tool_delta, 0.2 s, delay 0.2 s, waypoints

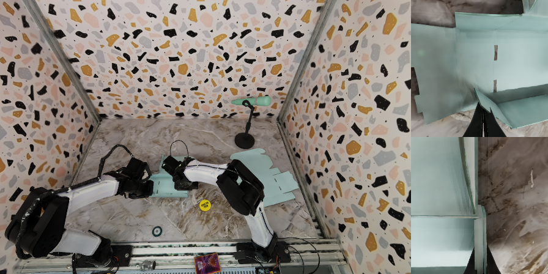R -72 834 419, 1 96 27, 100 -1 0, 5. L -244 830 379, 26 94 23, 96 -27 0, 0. Camera 858, 1 75 66, 100 -1 0

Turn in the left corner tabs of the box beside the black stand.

R500500501499500501496 L513514512499499500500
